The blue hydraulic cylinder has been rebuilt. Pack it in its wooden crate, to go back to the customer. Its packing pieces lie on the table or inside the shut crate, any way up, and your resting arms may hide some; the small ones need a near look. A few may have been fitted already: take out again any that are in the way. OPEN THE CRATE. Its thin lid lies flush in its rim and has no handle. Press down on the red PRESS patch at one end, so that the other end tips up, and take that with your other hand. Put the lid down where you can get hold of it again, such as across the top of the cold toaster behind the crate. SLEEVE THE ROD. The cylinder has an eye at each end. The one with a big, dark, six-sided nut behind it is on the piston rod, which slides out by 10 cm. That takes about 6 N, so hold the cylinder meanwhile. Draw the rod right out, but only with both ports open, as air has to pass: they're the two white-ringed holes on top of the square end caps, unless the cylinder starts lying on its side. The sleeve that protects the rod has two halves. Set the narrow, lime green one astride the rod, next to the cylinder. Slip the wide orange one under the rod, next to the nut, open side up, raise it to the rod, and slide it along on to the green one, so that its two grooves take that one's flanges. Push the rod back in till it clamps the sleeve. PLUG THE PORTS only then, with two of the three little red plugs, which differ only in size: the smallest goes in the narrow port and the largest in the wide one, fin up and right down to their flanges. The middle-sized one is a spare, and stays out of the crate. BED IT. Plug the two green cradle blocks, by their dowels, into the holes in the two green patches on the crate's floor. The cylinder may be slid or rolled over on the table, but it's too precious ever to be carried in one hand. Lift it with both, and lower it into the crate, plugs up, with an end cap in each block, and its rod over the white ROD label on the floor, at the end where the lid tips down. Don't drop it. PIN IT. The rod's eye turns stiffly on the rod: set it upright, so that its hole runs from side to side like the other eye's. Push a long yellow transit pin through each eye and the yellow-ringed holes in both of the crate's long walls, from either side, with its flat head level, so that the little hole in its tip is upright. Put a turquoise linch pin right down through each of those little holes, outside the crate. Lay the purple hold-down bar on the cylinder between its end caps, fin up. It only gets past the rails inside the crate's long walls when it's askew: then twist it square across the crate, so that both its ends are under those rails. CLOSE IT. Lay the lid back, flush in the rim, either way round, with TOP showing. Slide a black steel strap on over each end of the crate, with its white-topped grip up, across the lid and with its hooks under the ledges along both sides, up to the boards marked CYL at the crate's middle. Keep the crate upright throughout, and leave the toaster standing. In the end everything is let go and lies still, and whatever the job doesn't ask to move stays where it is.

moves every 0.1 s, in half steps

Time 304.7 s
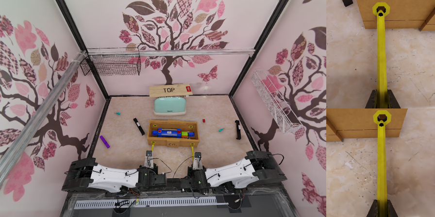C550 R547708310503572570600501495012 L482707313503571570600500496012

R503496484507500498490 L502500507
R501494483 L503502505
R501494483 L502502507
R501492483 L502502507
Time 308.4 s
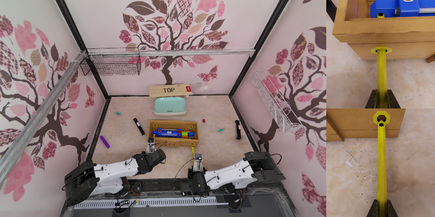C550 R547707309503570572600501496012 L483707333503571570600501494012

L503498513
L504498508
L502498507
L502498507
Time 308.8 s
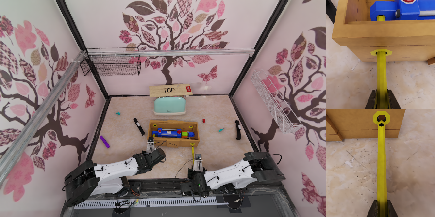C550 R547707309503570572600501496012 L483707333503571570600500495012

L502498507
L502498504
hold
hold
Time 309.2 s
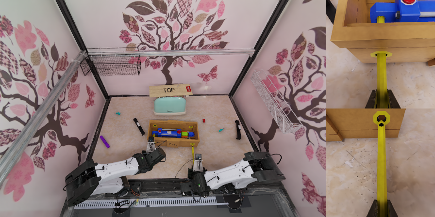C550 R547707309503570572600501496012 L483707334503571570600501495012

hold
R500500503
R499500507
R499500510
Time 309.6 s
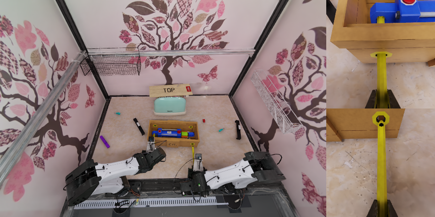C550 R547707310503570572600500495012 L483707334503571570600501495012

R498500512
R497500510
R495500512
R495500512
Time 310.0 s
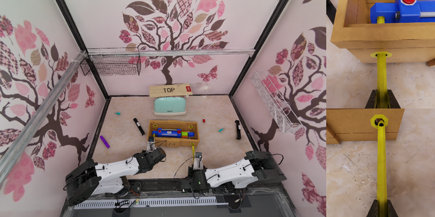C550 R548707311504570571600500495012 L483707334503571570600501495012

R495500512
R496500507
R496500505
R497500503
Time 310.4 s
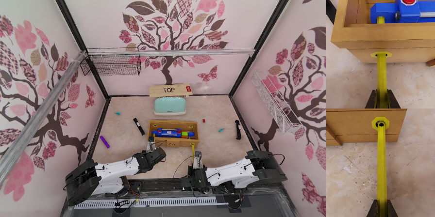C550 R547707312503570571600500495012 L483707334503571570600501495012

R497500503
hold
hold
hold
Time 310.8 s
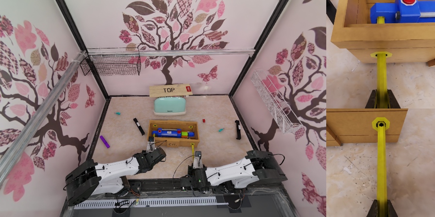C550 R547707313503570572600500495012 L483707334503571570600501495012

R499498510502496501490
R500496521503496500490
R500496528
R499496533
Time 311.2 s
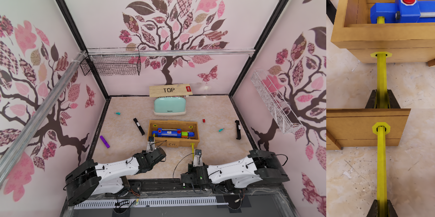C550 R548707316502570572600501496012 L483707334503571570600501495012

R497498534
R497498534
R497498534
R497496534
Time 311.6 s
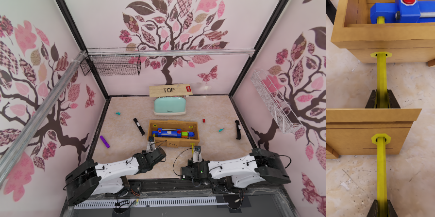C550 R548707321503570572600500496012 L483707334503571570600501495012

R497496534
R499496533502498501490
R499498523
R498498522
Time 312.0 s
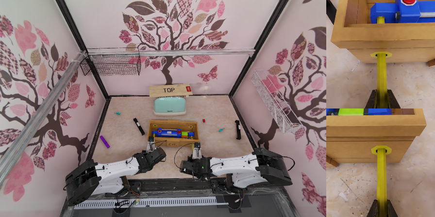C550 R548707326502570572600500496012 L483707334503571570600501495012

R499498520
R498498522
R497498516
R497498516
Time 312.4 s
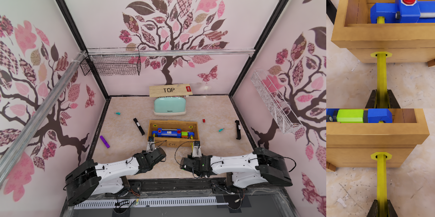C550 R548707328502570572600500497012 L483707334503571570600500496012

R497498519500502503490
R498500524
R496500520
R498500514
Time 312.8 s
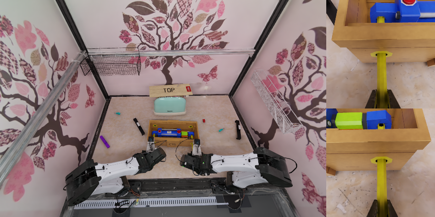C550 R548707330502570571600501496012 L483707334503571570600499496012

R498500509
R497500503
R497500503
hold
hold
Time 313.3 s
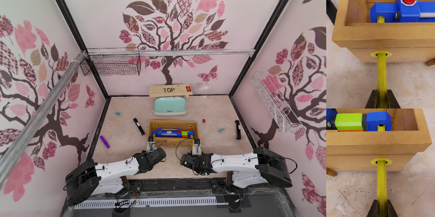C550 R548707331502570572600500496012 L483707334503571570600499496012

hold
hold
R497500500500500500514 L499500502500502503514
R497500500500500500509 L499500502500500503509
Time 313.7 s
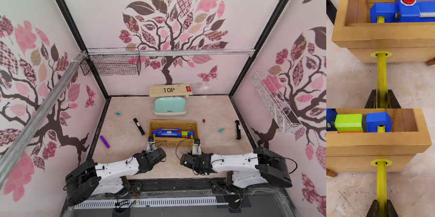C550 R549707331503569572600501496017 L483707334502571570600501496018

R497500500500500500507 L499500502502500501507
R496502499 L504502501
R495502496 L507502501
R495502496 L507502501
R495502496 L506502500
R501482490497502500500 L502482494500496494500
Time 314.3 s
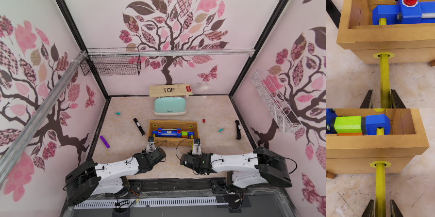C550 R549707331503569572600500495021 L482706334501571571600502496021

R503460484497504503500 L497460487500494494500
R502458460500504503500 L491460464508492494500
R503464437503504503500 L485470443517492496500
R507482417 L478496424520492501500
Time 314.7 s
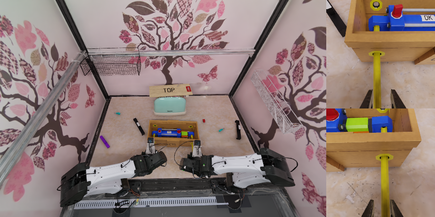C550 R547702325501569572600502497021 L485699329507566575600496494021

R514492415503508497500 L468510423522488505500
R515496416503510497500 L460512433522486505500
R518496419505510497500 L460508445522484502500
R519492446504510498500 L460504469517484501500
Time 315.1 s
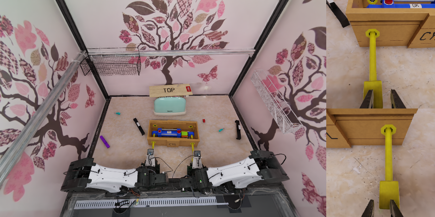C550 R545702310500569573600501499021 L485701316508560580600497493021

R521502463505510497500 L466500472517486501500
R519510471505508497500 L473498470518490500500
R516512477504504495500 L479496475516494503500
R512516486 L479502482514494502500
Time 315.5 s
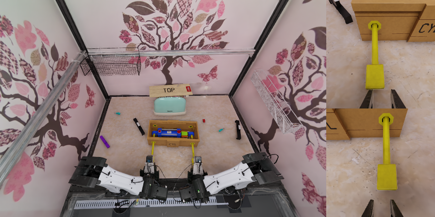C550 R545704305501567574600502497021 L484702311507555583600496494021

R514518496 L476506488513494503500
R514526499 L480512486512498507500
R516524500500502494500 L481508492509498508500
R516516500 L480506499508496506500
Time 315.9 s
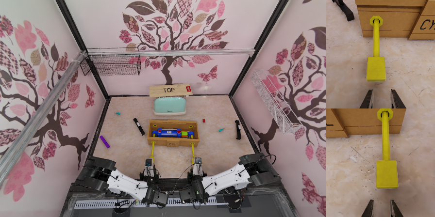C550 R545707305501567574600502496021 L484705308507553585600495495021

R513508500 L479508503506496508500
R514504499500500494500 L481512505507498511500
R516504500501500493500 L481514505507500511500
R518504500501500493500 L481518505506500508500
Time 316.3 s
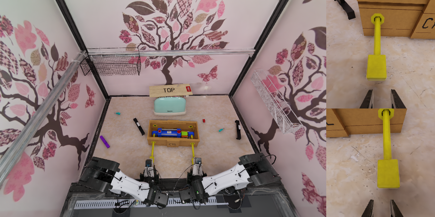C550 R545708305501567574600503496021 L484706308505552585600495497021

R516504500501500493500 L481514505506500508500
R513502500501500493500 L481510505505500509500
R508500499 L482504506505502509500
R506500500 L482502506505502509500
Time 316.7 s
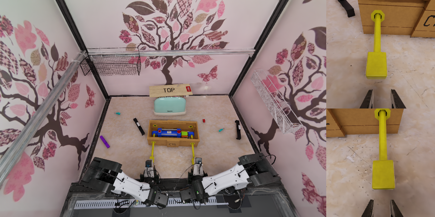C550 R547708306503567575600501496021 L484708308506552585600494497021

R504500498 L479500506507502511500
L479500506507502511500
L481500505505502509500
L486498504504500508500
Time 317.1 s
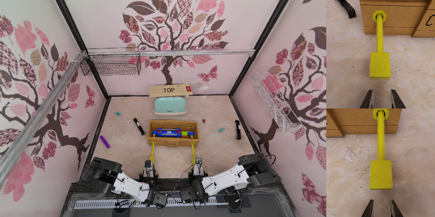C550 R547708306504567574600499496021 L482708308505551586600496496021

L489498504502500507500
L493498502
L496498502
hold
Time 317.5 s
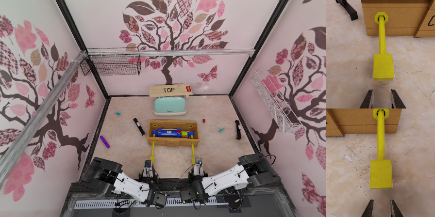C550 R547708305504567574600499496021 L481708309504550586600499496021

hold
hold
hold
R497498513502498501485 L505500512502502501485
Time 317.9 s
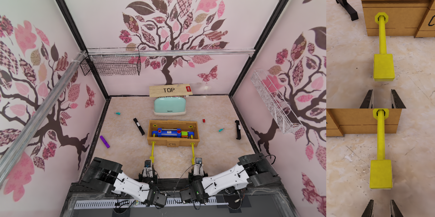C550 R547708305504567574600499496021 L481708309504550586600499496021

R497496526503496500485 L508498525503506503485
R496496536503494500494 L510498535503504500494
R495494543503494503500 L516498534501506496500
R491490545505494504500 L523498532500506494500
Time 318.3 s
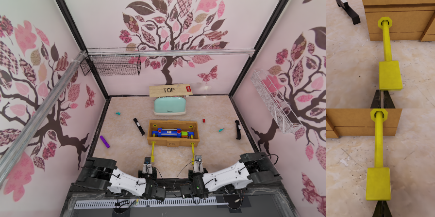C550 R548709309505568573600497496002 L480708314503550587600502496003

R490490546506494505500 L523500532500506494500
R490490552507496504500 L526498532500506494500
R490488552507496504500 L526496532500506494500
R492486553509496505500 L528496532501506493500
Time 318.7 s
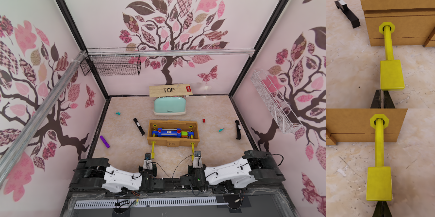C550 R548709315505569572600497496002 L479708319502550586600503496003

R493486552508496506500 L528496532501506493500
R493486552508496506500 L527496530499506492500
R490486549509498505500 L527496530501504490500
R489488538509496505500 L527496520499504489500
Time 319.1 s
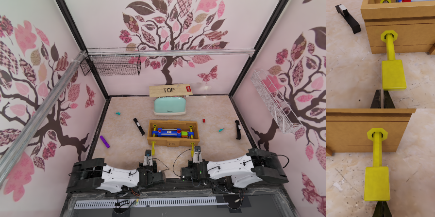C550 R549709321505569572600497496002 L479708324500549587600504497003

R487488534508496506500 L529498519496506489500
R489488532508498506500 L526500519496506489500
R487486534508500509500 L525500521496504489500
R488486527508500509500 L527498515497506487500
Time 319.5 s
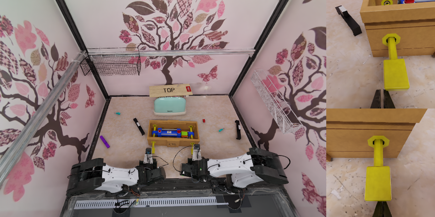C550 R549710324506569572600495497002 L479709327499550587600506497003

R489488519508500509500 L531494516497506485500
R490486518508502509500 L531494516497506485500
R490486518508502512500 L531492519499504483500
R490486518508502512500 L532492514500504482500
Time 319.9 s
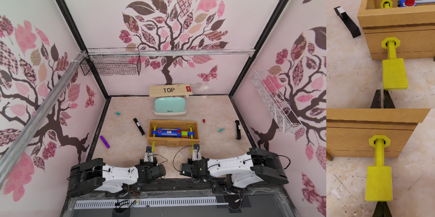C550 R549710324505569572600495498002 L479709329499550587600506497003

R490486518508502512500 L531492510499504483500
R489486517508502509500 L529494506499504483500
R490486515509502508500 L526494506499504486500
R491488511508502506500 L526494506499504486500
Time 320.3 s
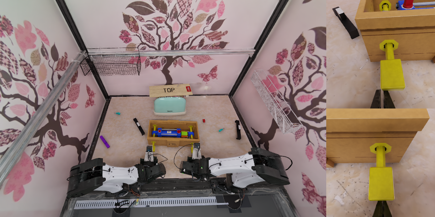C550 R548709327503567574600500496002 L480708329500550587600505497003

R494492500 L525494505499504486500
R500498497 L523494504500504487500
R501500496 L519496503501502490500
R501502496 L512496502501502493500
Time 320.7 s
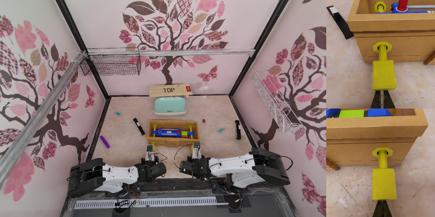C550 R548708327502566575600501496002 L482708330504550586600500495003

R501502496 L504498501
R501502496
R501502496
R501502496
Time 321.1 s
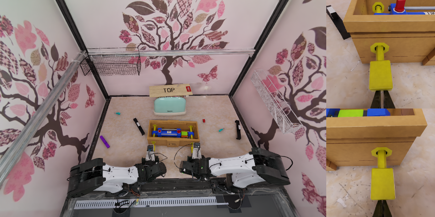C550 R548708327503566575600500496002 L483708330505550586600498495003

hold
hold
hold
R497500497
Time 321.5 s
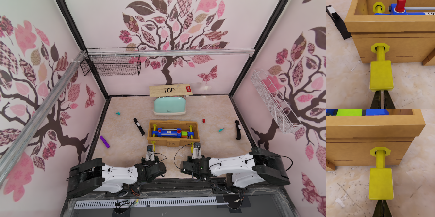C550 R549708327504566575600499496002 L483708330505550586600498495003

R497500497
R498500509498498499500 L499502507500498503500
R500500516498496499500 L500504516499498504500
R498500514 L500504516
R500502518 L507502516
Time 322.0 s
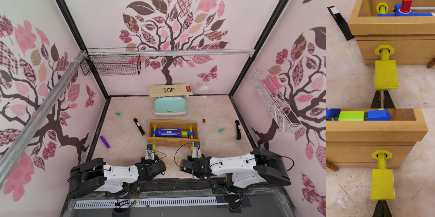C550 R548707328503566575600499497002 L482708332503550586600500497003

R500506518 L511500515
R502508523 L511500517
R503508515 L513498513
R504508517 L513498513
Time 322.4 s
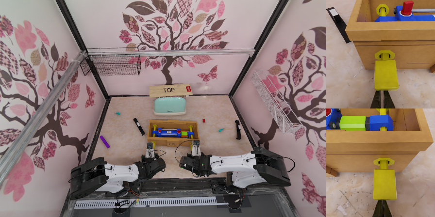C550 R548707331502566575600500498002 L482708334502550586600501497003

R504508517500500500500 L511498515501502496500
R506508518 L511498515
R505510512 L512498510
R506510505 L510500503
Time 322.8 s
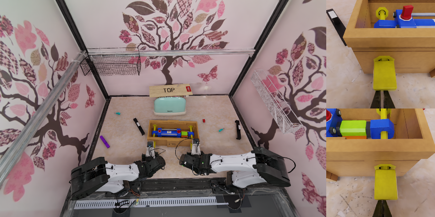C550 R547707333502566575600500497002 L482708336503550587600499497003

R507510504 L509500502
R507512504 L507502501
R507512504 L507502501
R506508502 L504502501
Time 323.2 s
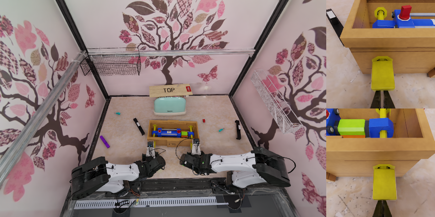C550 R548707333502566575600500497002 L483708336504550587600499496003

R503506500 L504500501
hold
hold
hold
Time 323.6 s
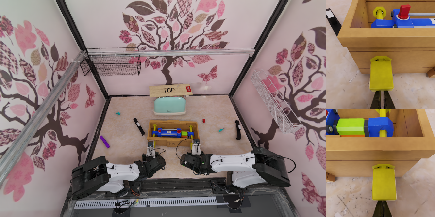C550 R548708333502566575600500497002 L483708336504550587600499496003

hold
R503490490 L496490492500496500533
R504478480500502500500 L491482482500496500533
R502460460 L490468471499496502518
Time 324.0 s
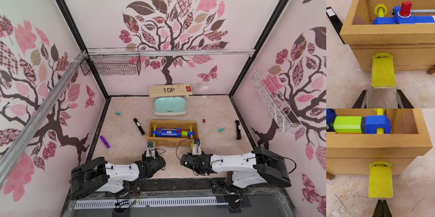C550 R549707331503567574600499497002 L483708334504551586600499496035

R495442446499500502500 L490456463
R495448462 L488436471502492504500
R507466482503506500500 L481424479502488507500
R517484496504508495500 L478428489502486510500
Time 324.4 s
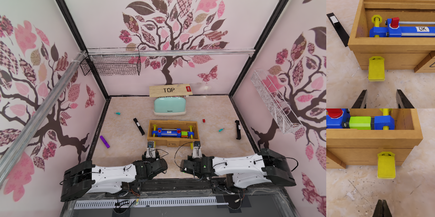C550 R547702325500568573600501499002 L485698331505551586600496496035

R511488499505504497500 L479428509501482508500
R504486501506502500500 L478432526499478510500
R500486503506502500500 L485426540499474510500
R499486502 L486434554499470507500
